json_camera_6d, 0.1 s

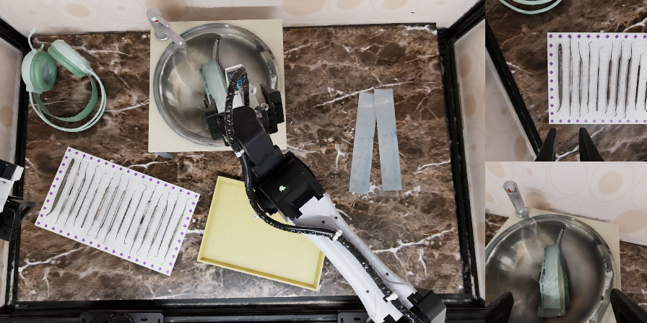R -7 -124 668, -22 -73 65, 96 -28 1, 94. L -467 92 737, 13 -18 98, 94 33 -7, 20. Camera 885, -2 -13 -99
{"right": {"position": [-0.007, -0.124, 0.668], "rotation": [-0.179, -0.626, -0.759, 0.960, -0.280, 0.005], "gripper": 0.094}, "left": {"position": [-0.467, 0.092, 0.737], "rotation": [0.311, -0.927, -0.209, 0.941, 0.330, -0.068], "gripper": 0.020}}

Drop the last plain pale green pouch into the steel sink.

{"right": {"position": [0.010, -0.089, 0.663], "rotation": [-0.179, -0.624, -0.761, 0.956, -0.293, 0.014], "gripper": 0.094}, "left": {"position": [-0.467, 0.091, 0.737], "rotation": [0.311, -0.927, -0.210, 0.941, 0.332, -0.069], "gripper": 0.021}}
